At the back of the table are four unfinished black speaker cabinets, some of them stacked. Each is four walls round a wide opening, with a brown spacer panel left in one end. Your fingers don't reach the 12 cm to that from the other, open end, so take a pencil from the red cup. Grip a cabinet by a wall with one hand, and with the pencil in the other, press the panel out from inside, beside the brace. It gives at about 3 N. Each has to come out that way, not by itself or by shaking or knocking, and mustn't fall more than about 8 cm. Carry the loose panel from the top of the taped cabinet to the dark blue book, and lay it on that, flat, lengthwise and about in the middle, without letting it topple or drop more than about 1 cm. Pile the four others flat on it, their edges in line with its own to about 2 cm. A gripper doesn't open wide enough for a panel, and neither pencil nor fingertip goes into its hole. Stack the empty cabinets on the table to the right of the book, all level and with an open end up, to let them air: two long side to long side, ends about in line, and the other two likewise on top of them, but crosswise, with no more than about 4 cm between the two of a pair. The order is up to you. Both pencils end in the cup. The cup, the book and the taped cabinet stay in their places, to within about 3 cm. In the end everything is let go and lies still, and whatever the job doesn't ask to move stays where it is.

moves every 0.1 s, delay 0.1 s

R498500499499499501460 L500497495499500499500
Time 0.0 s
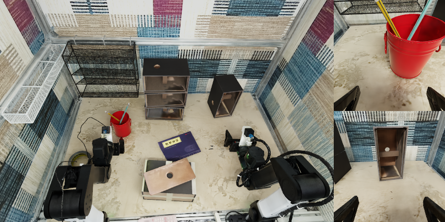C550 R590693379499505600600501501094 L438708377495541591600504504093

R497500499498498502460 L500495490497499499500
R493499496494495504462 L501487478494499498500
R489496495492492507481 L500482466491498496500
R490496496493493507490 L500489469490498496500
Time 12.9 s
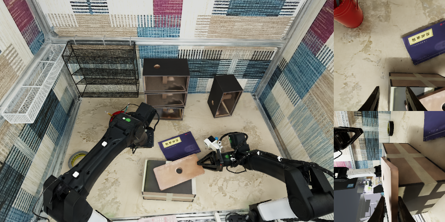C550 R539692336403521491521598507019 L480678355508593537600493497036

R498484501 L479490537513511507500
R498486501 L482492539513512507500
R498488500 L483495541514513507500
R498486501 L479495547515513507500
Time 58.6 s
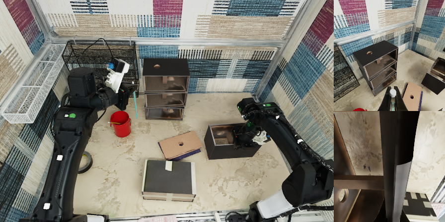C550 R584687348491600500506501400009 L478614371563524573576501434004

R523510465500503501492
R522510467500503501492
R520510470
R517509475500501501492
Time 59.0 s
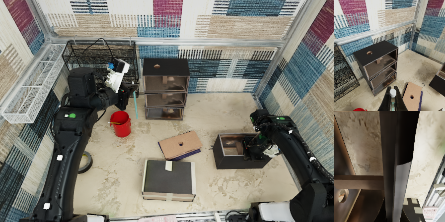C550 R591690339491600501501501400009 L478614371563524573576501434004

R513508479499500502492
R508507485
R506506488499499502492
R504506488498499502492
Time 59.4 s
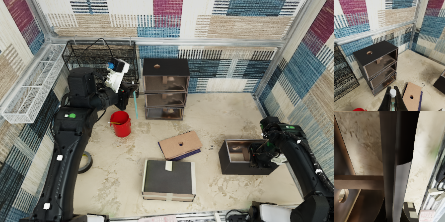C550 R596691334491600502500502400009 L478614371563524574576501435004

R502505490
R500506493
R498507494
R498509495
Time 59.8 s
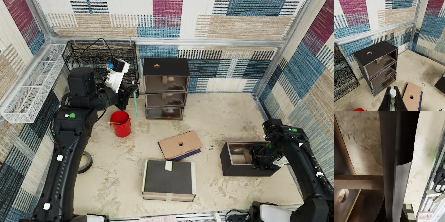C550 R597692332491600502501502400009 L478614371563524574576501435004

R498511496
R498510498
R498510499
R498510499
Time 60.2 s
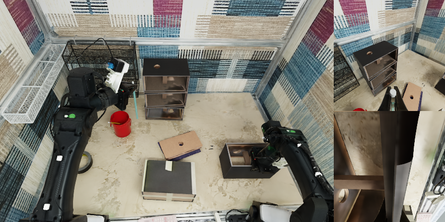C550 R597695332491600501501501400009 L478614371563524574576501435004

R498509499
R498507498
R498505498
R498504498
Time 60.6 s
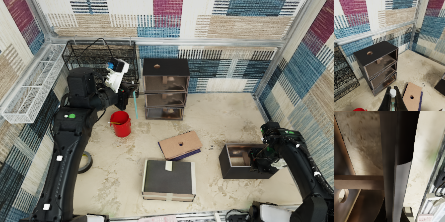C550 R597696332491600501501501400009 L478614371563524574576501435004

R498503498
R498503497
R498503497
R498502498
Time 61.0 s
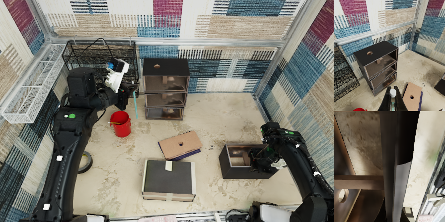C550 R597697332491600501501501400009 L478614371563524574576501435004

R498500499
R498500500
hold
hold
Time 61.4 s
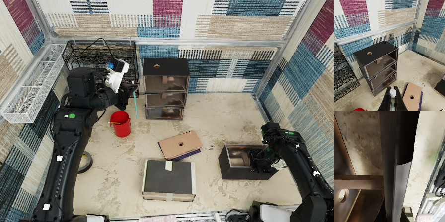C550 R596697332490599500501501400009 L478614371563524574576501435004

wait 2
R500502499
R500505498
R500509498500501499492
R500511498
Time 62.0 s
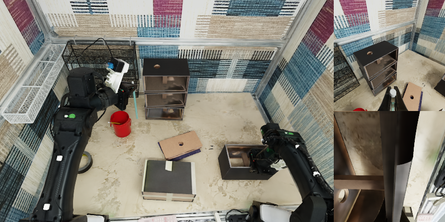C550 R596698331490599500501500400009 L478614371563524574576501435004

R500511499
R500509501
R501506502
R501504503
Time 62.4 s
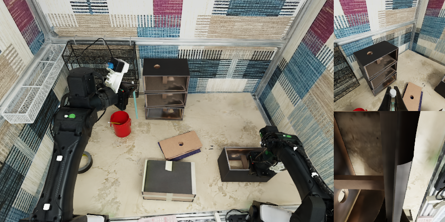C550 R596701331490599500501501400009 L478614371563524574576501435004

R501503501500501499536
R500502500499501499536
R501503497497501499525
R501510488490501499500
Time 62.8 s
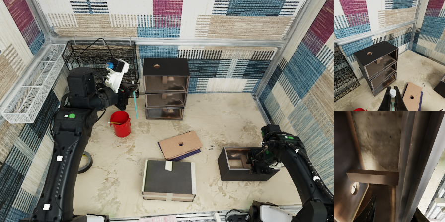C550 R596698335489599511501511401043 L478614371563524574576501435004

R501512485489501499500
R501511485490501499500
R502502486493500499500
R502495489496498498500
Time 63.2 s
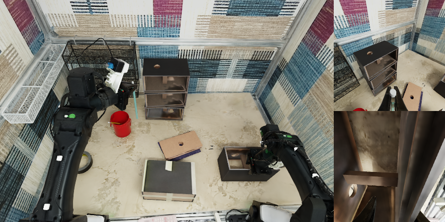C550 R596700333489599505501505400043 L478614371563524574576501435004

R503480493502493498500
R504465497507489497500
R504448500512483496500
R504440500514480495500
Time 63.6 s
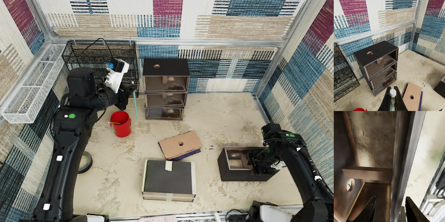C550 R596689333490599511510512401043 L478614371563524574576501435004

R498451502512477494517
R492465504511475492517
R486479508509474491509
R484482513511475490500
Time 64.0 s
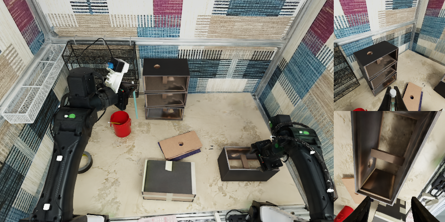C550 R592678335492598519535521409059 L478614371563524574576501435004

R485480519513477490500
R486480522514477489500
R486479526515478489500
R486480529516477489500
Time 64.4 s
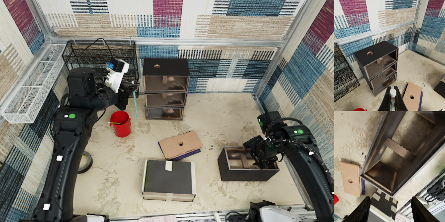C550 R586674338494596526556525421059 L478614371563523574576501435004

R485479530516477490500
R484478530517477490500
R483477531518477490500
R483477531518477490500
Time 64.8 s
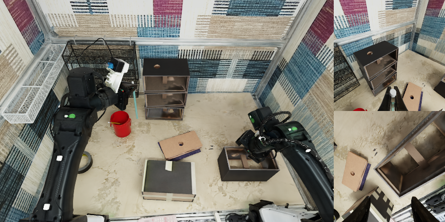C550 R579670343495594535575527439059 L478614371563523574576501435004

R483476532518477491500
R481475532518476491500
R480474532518475491500
R479474531518475491500
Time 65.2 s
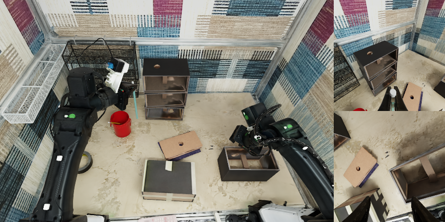C550 R572665350492589545590526465059 L478614371563523574576501435004

R479474532519476491500
R478474532519476490500
R478474532520477489500
R478474532521477489500
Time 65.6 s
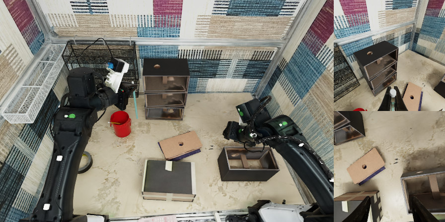C550 R566662356489584553598519491059 L478614371563523574576501435004

R479475531522479488500
R479475532522480487500
R478476532523481486500
R478477533523482486500
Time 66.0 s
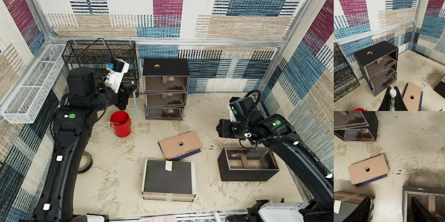C550 R559659361487577562599506514059 L478614371563523574576501435004

R478476532524482486500
R479477532524482486500
R478480531523482485500
R478481531522483485500
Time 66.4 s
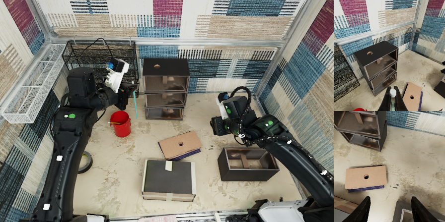C550 R553655367485568572594488532059 L478614371563523574576501435004

R476480531522482485500
R476479530523482486500
R476478529523482486500
R476477529523482486500
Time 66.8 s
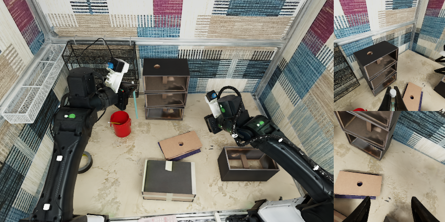C550 R548654372481560578585471544059 L478614371563523574576501435004

R475476529523482487500
R475477528523482487500
R474477527523481487500
R472477526523480487500
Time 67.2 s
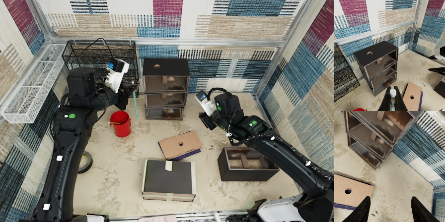C550 R543652378476551583571450551059 L478614371563523574576501435004

R471476525523480487500
R472476525523480487500
R473476525523480488500
R473476525523480488500
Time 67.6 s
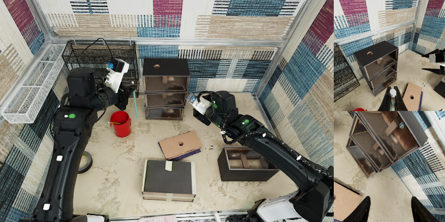C550 R535650384467542584551433554059 L478614371563523574576501435004

R473477526525481488500
R472477527526482488500
R471477528528484488500
R471479529528486488500
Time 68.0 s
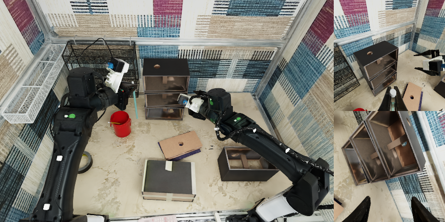C550 R528650390458534584531418548059 L478614371563523574576501435004

R472479530530487488500
R473478530531488489500
R475475528530489490500
R478473525529490492500
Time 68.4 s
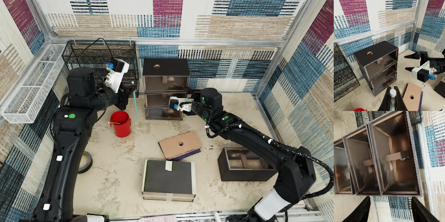C550 R521653399452525584512407534059 L478614371563523574576501435004

R482470521526491494500
R488466515522494498500
R490464513520495500500
R491466511519495501500
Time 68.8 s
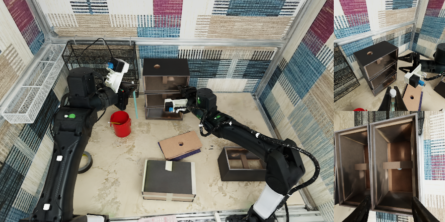C550 R516653403448517584501402520059 L478614371563523574576501435004

R490470512517495500500
R491475512516495500500
R492476512515496500500
R493475511515496500500
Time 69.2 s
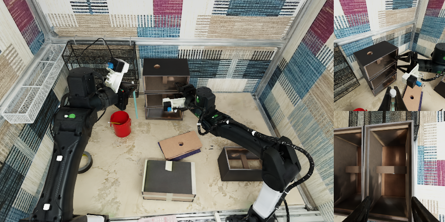C550 R514653406446513583497401514059 L478614371563523574576501435004

R493475510514496501500
R495475508513497502500
R497475506511498503500
R499476505510498503500
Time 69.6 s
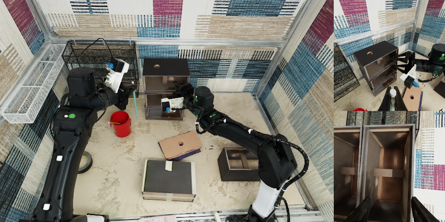C550 R513652407444511582494401509059 L478614371563523574576501435004

R499476505509498504500
R499476504509498504500
R499477504508499504500
R500480503507499504500
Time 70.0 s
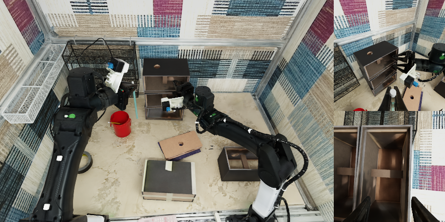C550 R512650408444508582495400506060 L478614371563523574576501435004

R500486502505499503500
R500493501503500502500
R500498501
hold
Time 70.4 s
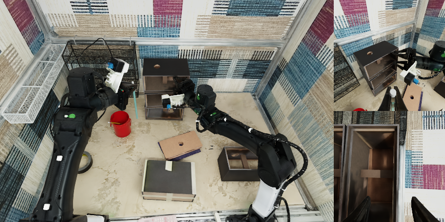C550 R512646408443502582498400501060 L478614371563523574576501435004

hold
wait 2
R497500507
R493499513499499500500
R488499521
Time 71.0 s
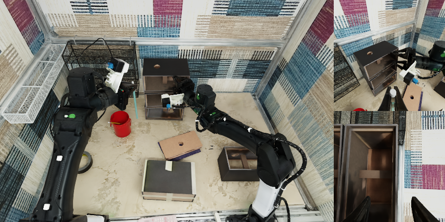C550 R511645410443500582499400500060 L478614371563523574576501435004

R486502524
R490506518497498498500
R491508515496498497500
R492509513496498497500
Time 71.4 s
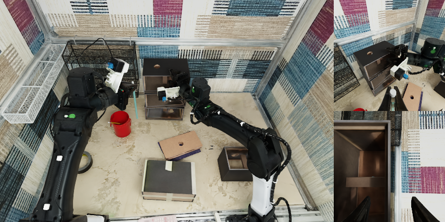C550 R507643418442499582500400499060 L478614371563523574576501435004

R491506513497498498500
R492508512497498498500
R495510507496499498500
R496510506496499498500
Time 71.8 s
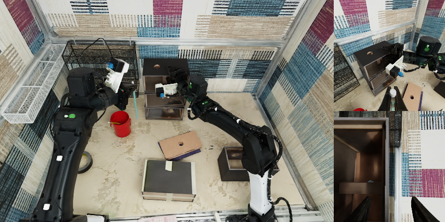C550 R505642421441499581500400498060 L478614371563523574576501435004

R496509506496499498500
R495507507497499498500
R495508508497499498500
R495509508497499498500
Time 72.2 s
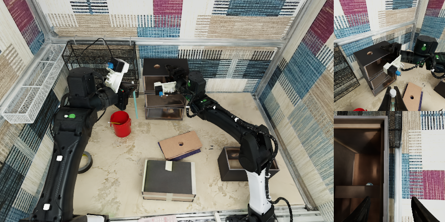C550 R503642423441499581500400498060 L478614371563523574576501435004

R497510506496499498500
R498511503496499498500
R499510501496499498500
R499509500497499498500
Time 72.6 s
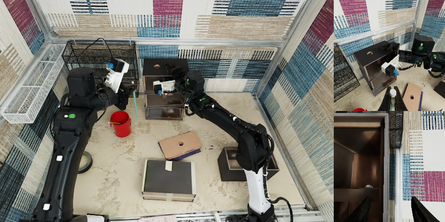C550 R503642425441500581499400499060 L478614371563523574576501435004

R499509500497499498500
R500509501497499498500
R500508501
R500505501
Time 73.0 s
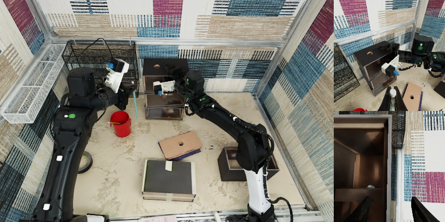C550 R503644425440502580498400501060 L478614371563523574576501435004

R500503500
hold
hold
hold
